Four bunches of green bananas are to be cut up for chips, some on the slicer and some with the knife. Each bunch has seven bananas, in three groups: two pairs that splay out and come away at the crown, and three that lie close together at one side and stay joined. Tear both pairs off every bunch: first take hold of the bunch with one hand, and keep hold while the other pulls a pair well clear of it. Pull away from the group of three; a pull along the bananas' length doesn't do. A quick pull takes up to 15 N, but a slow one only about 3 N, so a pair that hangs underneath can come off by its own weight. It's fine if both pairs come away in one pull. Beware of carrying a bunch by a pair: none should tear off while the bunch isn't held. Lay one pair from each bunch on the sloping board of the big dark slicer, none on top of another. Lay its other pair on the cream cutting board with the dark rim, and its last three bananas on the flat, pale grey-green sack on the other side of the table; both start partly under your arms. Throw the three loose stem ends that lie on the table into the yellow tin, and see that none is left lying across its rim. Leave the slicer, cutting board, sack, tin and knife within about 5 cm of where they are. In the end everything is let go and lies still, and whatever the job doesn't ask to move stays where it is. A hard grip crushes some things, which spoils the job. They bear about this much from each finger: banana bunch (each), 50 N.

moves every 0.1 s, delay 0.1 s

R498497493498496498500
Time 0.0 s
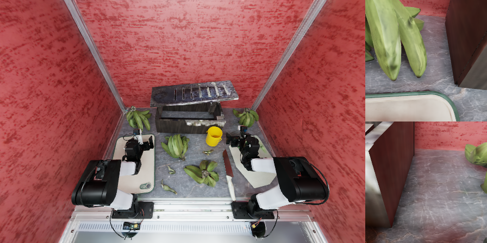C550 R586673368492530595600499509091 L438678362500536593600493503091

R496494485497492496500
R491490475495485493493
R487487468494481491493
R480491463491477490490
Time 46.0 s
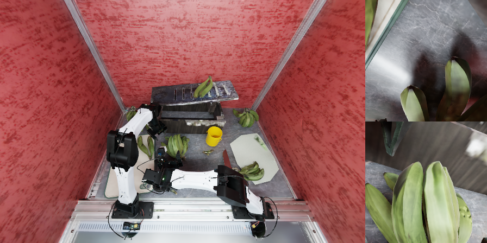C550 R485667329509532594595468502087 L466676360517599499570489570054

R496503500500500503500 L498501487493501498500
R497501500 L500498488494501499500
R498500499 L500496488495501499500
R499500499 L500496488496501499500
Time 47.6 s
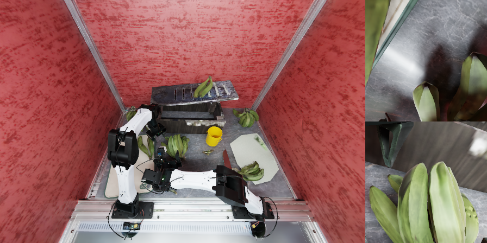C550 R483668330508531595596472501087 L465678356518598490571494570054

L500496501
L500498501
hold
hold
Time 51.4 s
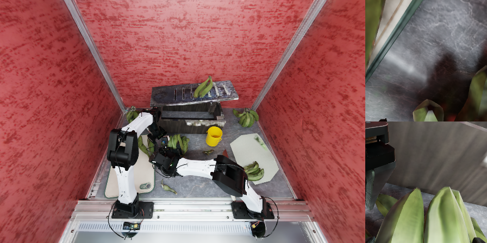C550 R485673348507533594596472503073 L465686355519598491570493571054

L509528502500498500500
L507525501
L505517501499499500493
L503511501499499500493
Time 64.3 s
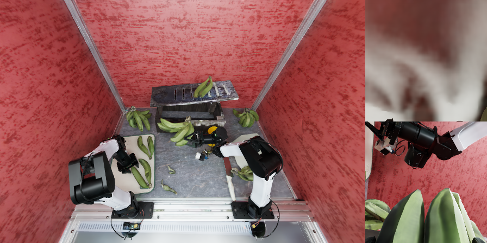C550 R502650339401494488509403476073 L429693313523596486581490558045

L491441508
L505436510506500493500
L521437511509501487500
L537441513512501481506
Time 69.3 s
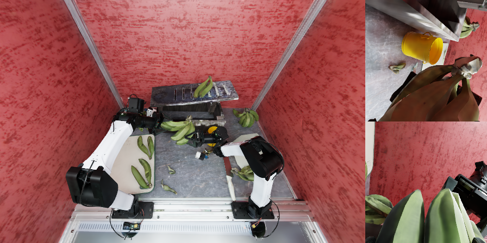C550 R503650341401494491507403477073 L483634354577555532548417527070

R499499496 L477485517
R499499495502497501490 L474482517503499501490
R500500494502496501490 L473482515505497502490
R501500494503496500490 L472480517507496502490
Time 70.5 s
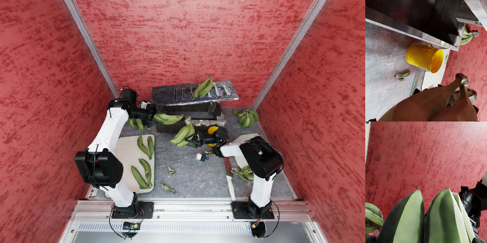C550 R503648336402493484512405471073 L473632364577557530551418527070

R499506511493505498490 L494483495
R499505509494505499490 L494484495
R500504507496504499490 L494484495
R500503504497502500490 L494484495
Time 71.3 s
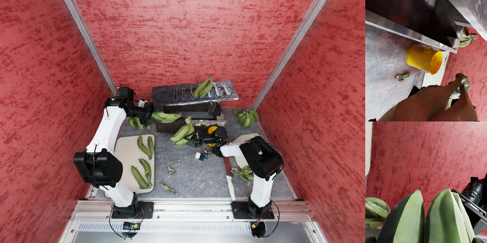C550 R502649339401494489509403476073 L470629365576557531551418527070

L503492497
L502492498
L502493498
L501495498
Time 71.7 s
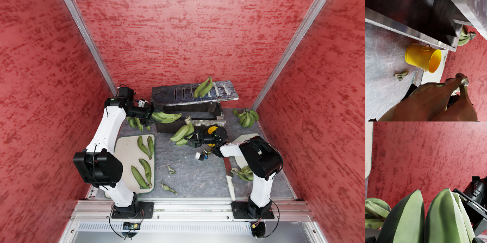C550 R502650339401494489509403477073 L471629364576557531550418527070

L501496498
L500497499
hold
hold
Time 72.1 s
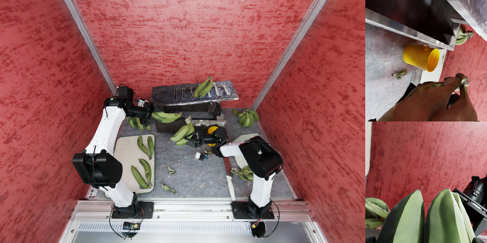C550 R502649339401493489509403476073 L471627364577556531550417526070

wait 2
R508501501497504500490 L500496504503498501490
R516500503495508501490 L501490507508496503490
R528500506491513502490 L502482513514493505490
R537493511489519503490 L501477518518490507490
R543484514490523505490 L503477524520488509490
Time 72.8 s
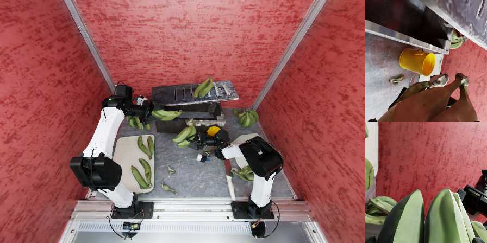C550 R507654339400495495506401485073 L471623365575554538550416520070

R544477514491524507490 L502478530521486509490
R545478513492524508490 L501481537522483510490
R545483513490525508490 L500481541522482510490
R546486512489525508490 L500480544524480510490
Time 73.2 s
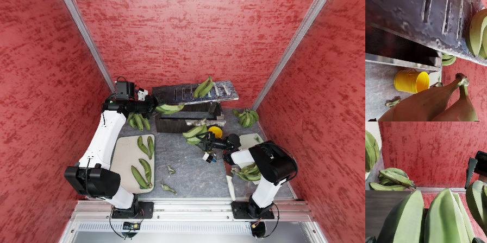C550 R520653343402493519506400497073 L475615369568550553555417508070

R546486512490525508490 L500477545525480510490
R547486512491525509490 L499476546527479510490
R548487512490525509490 L499473547528478510490
R548490511490524509490 L499474548528477510490
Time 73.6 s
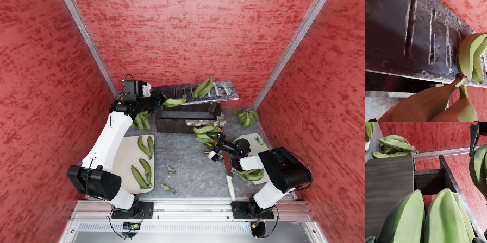C550 R533653346409493540511401508073 L478611376559546567562421500070

R549491510490524509490 L498475549528477510490
R548495510489524508490 L498479550528477511490
R549498509488524508490 L498485551528476512490
R548501509487524508490 L499492548527476512490
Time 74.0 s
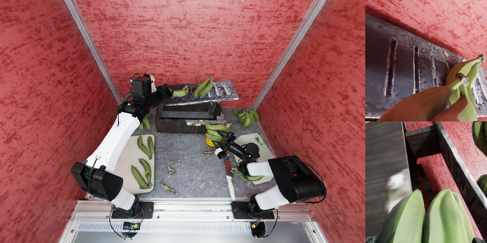C550 R549652349424494564522404517073 L483603385544532584571430489070

R549503508487524509490 L499494544527476513490
R549506507486524509490 L499495538527477513490
R549507506486523509490 L500494533528477514490
R549507506487523509490 L505501526527478516490
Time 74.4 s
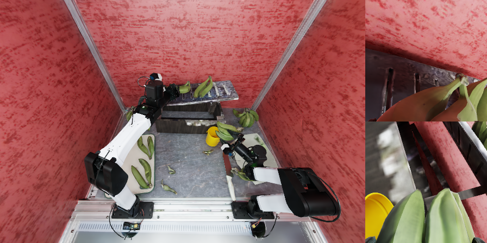C550 R562653352439498579532408523073 L487604393533522592580441486070

R549507505487523509490 L510507522525479517490
R548509503487523509490 L512515524522481516490
R548510502487523508490 L510520529519482514490
R533507500491516506490 L500513525515484508490
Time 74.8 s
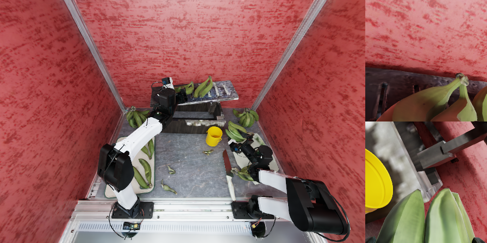C550 R578656354462508592547416526073 L496610398521508597591463483070

R534507500491516506490 L493509528512486504490
R536505500491517507490 L490507532509488501490
R543502501491520507490 L491508534507489500490
R547498502491522507490 L490511533505490499490
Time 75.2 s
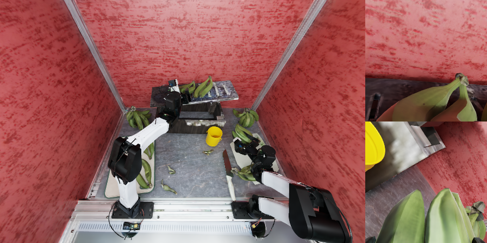C550 R588661354476518595555422529073 L499612403518501598594470484070

R547495503492523507490 L488511523503490499490
R547493503492523507490 L489511517502491499490
R546493502492523507490 L489511513502491500522
R546494500491523507490 L489511512502492500522
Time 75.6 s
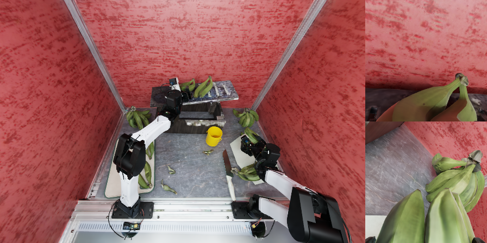C550 R604666354499532595568431524073 L499612409516498599594470484072

R545495499491523507490 L489512511502491500515
R545496498491523507490 L491515511500492500500
R543498498491522507490 L494518509499493501500
R542501497489523507490 L495520507497495501500
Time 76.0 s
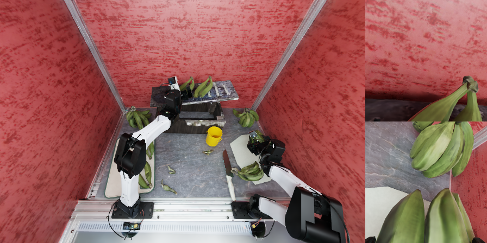C550 R617667354518544588577439515073 L498610410513493599594469486090

R539505496489523508490 L496522506495496502500
R537506496488523508490 L498522505494498503500
R530516496491519506490 L499522504494499503500
R522523497494514504490 L501519503494500503500
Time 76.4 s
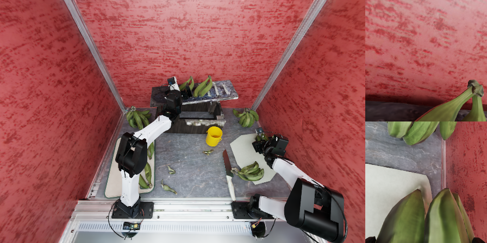C550 R628671353532557575584446505073 L496610411508491599594468490090

R515525497497510502490 L502517502495501503500
R510521499500506501490 L502515502496501502500
R508514500503504499490 L502512501497501502500
R507509502505503498490 L502509500
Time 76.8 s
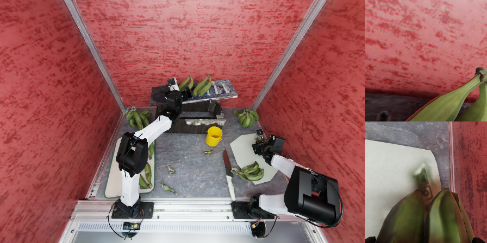C550 R631681351535565567587450502073 L495613412507494600595469492090

R507505503505502497490 L503505500
R507501504505502497490 L502502499
R506500504505502497490 L502502499
R506500503505502497490 L502502499
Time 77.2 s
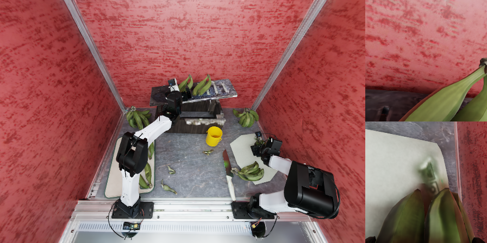C550 R631685352536565567587450502073 L496614412507495600595470492090

R505502502504502498490 L502502499
R504504501503502498490 L501502500
R504502501503502498490
R504500501503501498490 L501502500
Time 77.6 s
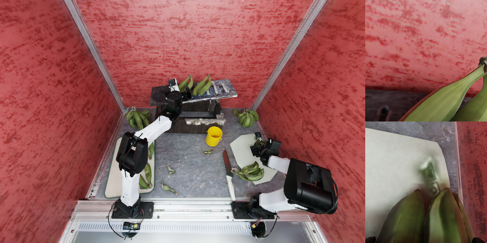C550 R631687352537564568587450501073 L496614412507495600595471492090

R503499500502501498490
R503499500502501499519
R502499500502501499519 L501502500
R501501499501500499513 L501502500
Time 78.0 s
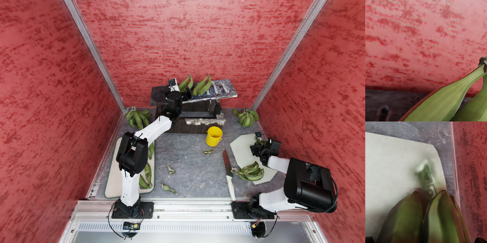C550 R632686353538561570585448498083 L496614412507495600595471492090

R499509494497500501500
R498512492495500502500
R498512492495500502500
R498512492495500502500
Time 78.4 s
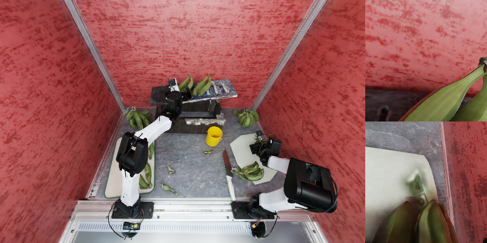C550 R633684354539558572585447496090 L496614412507495600595471492090

R498511493496500502500
R498509494496500502500
R498507496497500501500
R498504498
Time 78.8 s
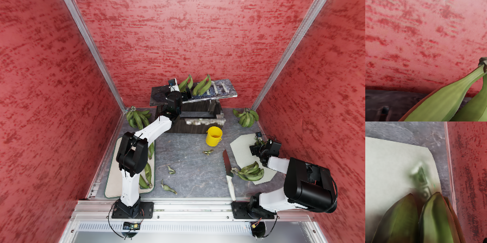C550 R633686353539560570585448497090 L496614412507495600595471492090

R499502500
hold
hold
hold
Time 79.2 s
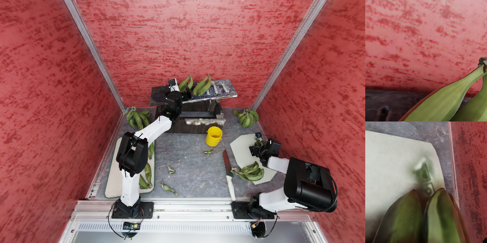C550 R633687352539561569586448498090 L496614412507495600595471492090

R500498501
hold
hold
hold
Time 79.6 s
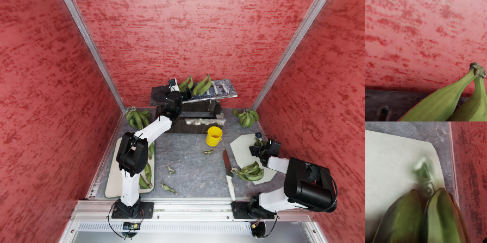C550 R633687352539561569586448498090 L496614412507495600595471492090

hold
hold
R494489491 L500500489
R489480483 L499500478
R484471474500499500500 L496499469
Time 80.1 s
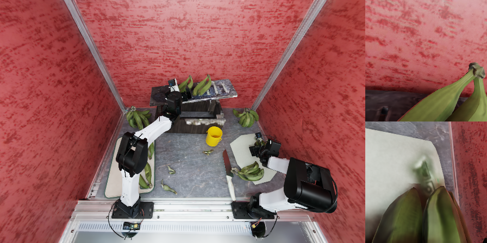C550 R632686351539562568586448498090 L496614411509494599595470489090

R481468470499497500500 L491497465498497500500
R480476469496497501500 L488495467498495499500
R478491469488491501500 L488490462499495499500
R477503470482486501500 L489483458501495499500
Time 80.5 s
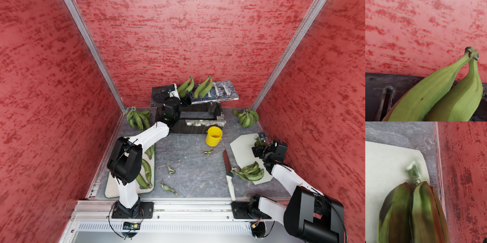C550 R629674345540557572584446496090 L496616402513497599595471487090

R482508477483488501500 L488477467503495499500
R479502480484484501500 L486467468505494498500
R478495480485482500500 L485458467507494497500
R475490477484479500500 L485456472508494497500
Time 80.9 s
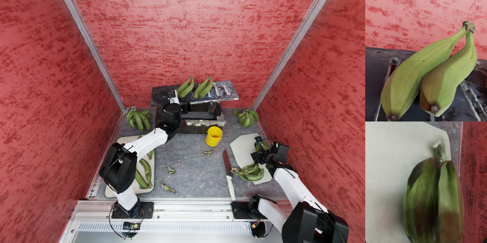C550 R623675336532570564583447516090 L497622391513505599595472489090

R474490475483478500500 L486452480510495496500
R472493471481477500493 L486449489512495495500
R471496468480476501493 L485448491513494495500
R470497466480476501490 L485445491514494494500
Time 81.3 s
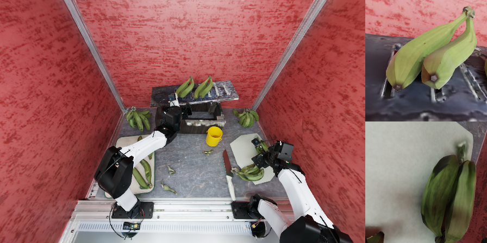C550 R617672329522579558576449540086 L497624387513509599596473490090

R470496465481475501494 L485444492514495494500
R470495464481475502491 L488446492514496494500
R470495463481475502494 L491453494512497495500
R470495463481476502491 L495466497509498496500
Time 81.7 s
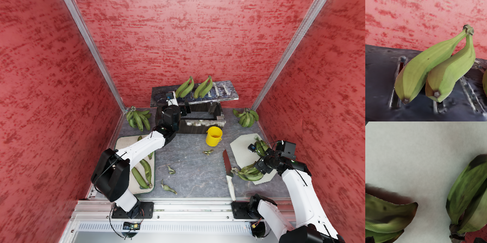C550 R612671320513588545564458564074 L494617386509503600596471492090

R470496462481476502494 L499482500505499498500
R472497462481476503493 L501496501
R476497464483478503500 L502503501
R480497470486482503500 L503504501
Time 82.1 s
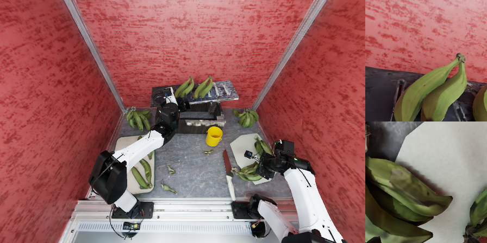C550 R605670311505595531548471583064 L493609385507496600595469492090

R482498474487484503500 L503504501
R484498477489487503500 L502504501
R486498480490488502500 L502504501
R488498481491490502500 L502504501
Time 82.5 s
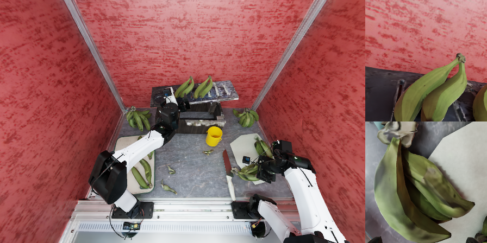C550 R601670306501598521535480592063 L493609385507496600595469492090

R491497485493493502500 L502504501
R493497486493493501500 L501504501
R493497486492492501500 L501504501
R492497486492491501500 L501504501
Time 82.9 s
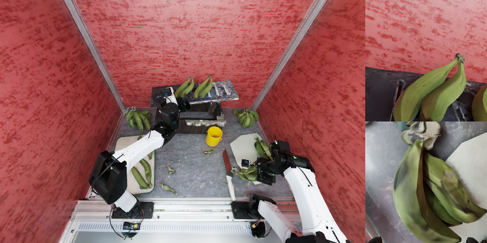C550 R600670303499599516528485595063 L493609385507496600595469492090

R493497487493493501500 L501504501
R494497489495495501500 L501504501
R496496490496497502500 L501504501
R497496492496498502500 L500503501
